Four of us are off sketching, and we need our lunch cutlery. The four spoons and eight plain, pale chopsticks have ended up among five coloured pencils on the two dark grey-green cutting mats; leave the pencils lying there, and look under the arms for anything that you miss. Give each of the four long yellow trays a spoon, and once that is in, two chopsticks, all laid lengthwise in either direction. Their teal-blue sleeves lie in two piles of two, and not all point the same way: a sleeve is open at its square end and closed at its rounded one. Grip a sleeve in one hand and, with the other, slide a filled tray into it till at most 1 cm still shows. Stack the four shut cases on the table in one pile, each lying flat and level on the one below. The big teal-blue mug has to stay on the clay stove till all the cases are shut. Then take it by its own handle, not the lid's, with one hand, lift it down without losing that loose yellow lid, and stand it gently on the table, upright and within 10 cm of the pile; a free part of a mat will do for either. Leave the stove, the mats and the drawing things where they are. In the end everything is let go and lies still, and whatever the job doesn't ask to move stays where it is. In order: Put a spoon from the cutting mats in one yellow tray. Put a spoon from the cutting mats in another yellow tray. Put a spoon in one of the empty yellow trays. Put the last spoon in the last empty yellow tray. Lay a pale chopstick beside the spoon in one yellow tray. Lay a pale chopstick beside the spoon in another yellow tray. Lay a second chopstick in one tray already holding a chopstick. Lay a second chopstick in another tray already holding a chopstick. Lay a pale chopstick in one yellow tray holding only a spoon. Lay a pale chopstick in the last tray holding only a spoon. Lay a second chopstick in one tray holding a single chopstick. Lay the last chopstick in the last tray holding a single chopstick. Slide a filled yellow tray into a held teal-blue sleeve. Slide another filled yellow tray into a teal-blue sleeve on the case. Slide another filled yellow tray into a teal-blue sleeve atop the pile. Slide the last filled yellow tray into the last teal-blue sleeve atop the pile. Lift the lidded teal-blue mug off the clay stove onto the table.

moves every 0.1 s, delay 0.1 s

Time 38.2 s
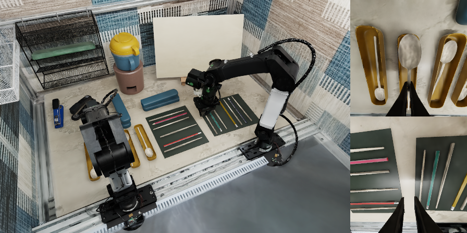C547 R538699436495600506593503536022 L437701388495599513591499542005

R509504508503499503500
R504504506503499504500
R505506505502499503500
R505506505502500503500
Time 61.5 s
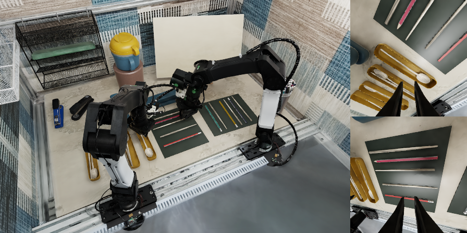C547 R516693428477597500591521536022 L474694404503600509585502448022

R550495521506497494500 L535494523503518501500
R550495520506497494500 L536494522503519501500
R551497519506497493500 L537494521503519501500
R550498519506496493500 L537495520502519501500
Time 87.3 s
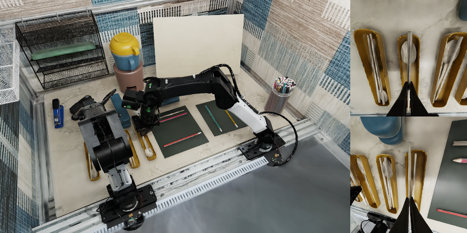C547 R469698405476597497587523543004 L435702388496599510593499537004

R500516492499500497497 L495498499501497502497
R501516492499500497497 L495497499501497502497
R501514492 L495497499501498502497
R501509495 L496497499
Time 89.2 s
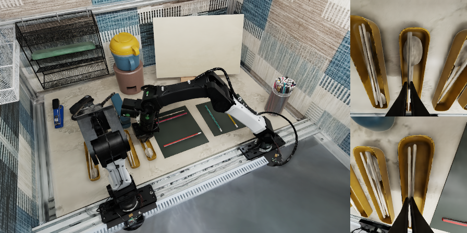C547 R469706403481598496588519543014 L435706386499600504591499541015

L502506497497500498500
L502505497
L501502498
hold
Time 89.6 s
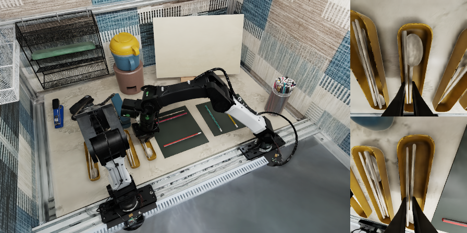C547 R470707403481598496588518543013 L435707385500600502591499541013

R499481501500500503500 L500487500504500502500
R499464501500500505500 L500474500508500504500
R506453504500500506500 L507465507511505506500
R512442508501500507500 L513462513512510506500
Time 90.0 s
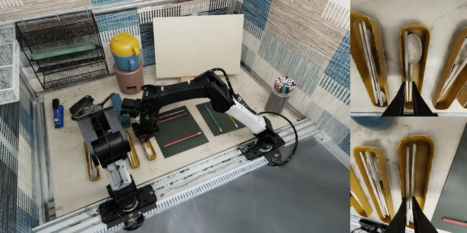C547 R470705403481598496588519543013 L435702386497600508591500541013

R526447514501501506510 L520472519507515504509
R537458518502500504510 L524479525504518503509
R533474517502500502506 L518485522503515503506
R531485519 L516489521502515503500
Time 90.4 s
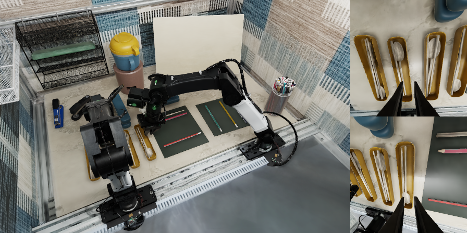C547 R479693406480598497589520542022 L442696391496599514597500526021

R531489518503499502500 L515491520501515502500
R535489518503499502500 L516491522502516502500
R534483520503499503500 L516491523502516502500
R534482523504499505500 L516492523502516502500
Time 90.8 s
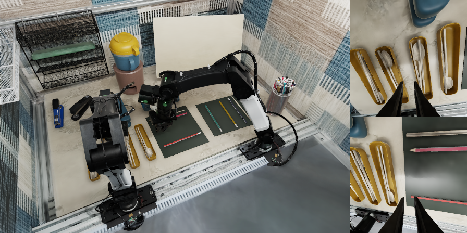C547 R490695411484599497590516541022 L447695396497599513599501513022

R537484524504499504500 L517492524502516502500
R528486518504499504500 L513492520503513502500
R527488518504498503500 L513492519503513502500
R530490519505498503500 L513492521503514502500
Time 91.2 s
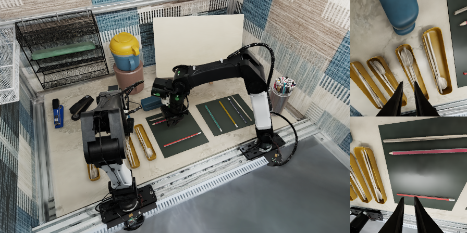C547 R501693417484599498590516540022 L452695400498599513600501501022

R539491522505498501500 L517492524503516502500
R532490519504499502500 L514493521503513502500
R531489520505499502500 L514493521503513502500
R535492519505498501500 L514492522503514502500
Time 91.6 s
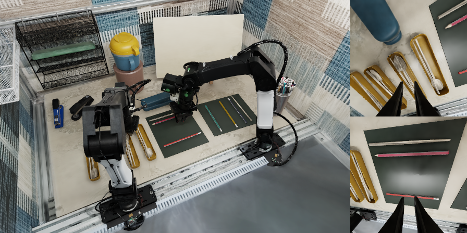C547 R510693422484599499590515540022 L456695404499599513600502490022

R543494521505498500500 L517492525503516501500
R534492519505498501500 L514492521503514501500
R533492519505498501500 L515493520502514501500
R535494518505498500500 L517493520502515501500
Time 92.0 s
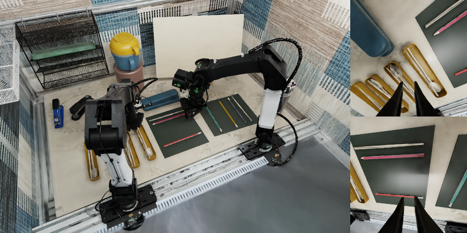C547 R520692428485599501591513539022 L459695409500599513598503479022

R543496519505498499500 L520493522502516501500
R536495517505498499500 L516494518502514501500
R536495517505497499500 L516494517501514501500
R538496517505497498500 L518494519501515501500
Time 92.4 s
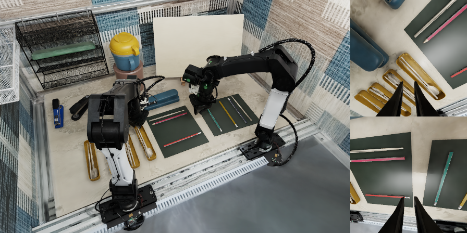C547 R531692434486599504591512539022 L464695414501599513594503466022

R546498518504497498500 L521493522501517501500
R536497514504498498500 L517494517501514501500
R535497512504497498500 L517494517501515500500
R537498513504496498500 L519494518501516500500
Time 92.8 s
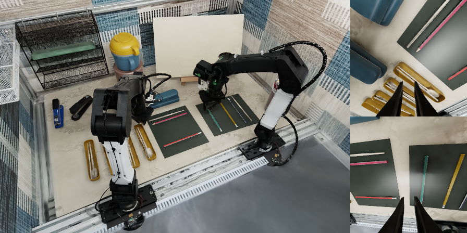C547 R542692440487599506592510538022 L468695419502599512589504455022

R540499513503496498500 L522494520501517500500
R544498515503497497500 L526494522501520500500
R542498514503496497500 L528494522500521500500
R536500509503496497500 L524494519500518500500
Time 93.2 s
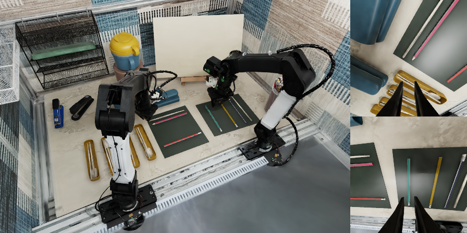C547 R553692446489599508593507537022 L474694426502599511581505442022

R537500510503496497500 L526495520500520500500
R539500511503495497500 L527496520499521500500
R532499508503495498500 L524496517499518499500
R535501509503496498500 L526499518499520499500
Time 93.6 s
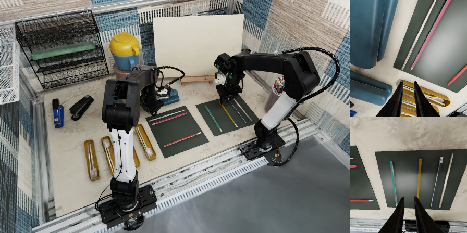C547 R565692451491599509594505535022 L480694433503599511571506429022

R536502509503495497500 L528500517498522499500
R529502506502495498500 L525499515499518499500
R530504508503495498500 L527503515499519498500
R530507509503495498500 L526505513498519498500
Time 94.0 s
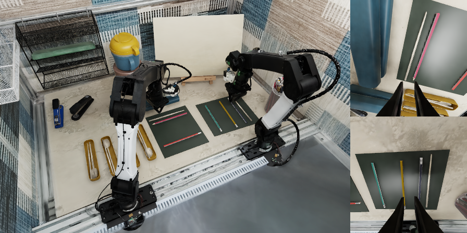C547 R574693455494599510593502536022 L485695439503600509559505419022

R526507507503495498500 L523505513499516498500
R523510508503496499500 L522509510499515498500
R518513507503495499500 L520510506499513498500
R516516506503496499500 L519510508499512498500
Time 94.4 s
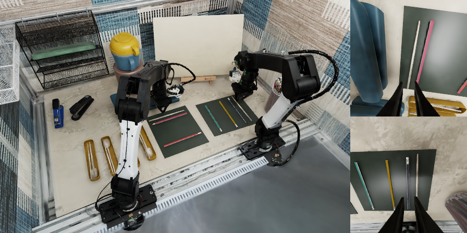C547 R582695458495599511593500537022 L489699442504600507549504413022

R512513504502497499500 L518507508500510498500
R507512503502497500500 L515506506500508497500
R504511502502497500500 L513505504501506497500
R504513500502498500500 L513504504501505497500
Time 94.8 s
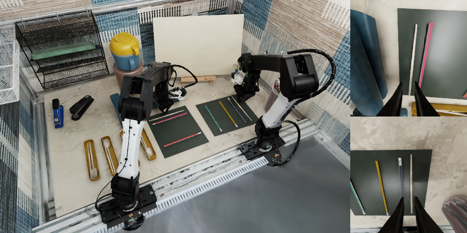C547 R585699459496599511593500538022 L491702444503600505544503410022

R503512499 L513506504501505497500
R503511500 L512508502500505497500
R503511500 L512510502500505497500
R503511500 L512510501500505497500
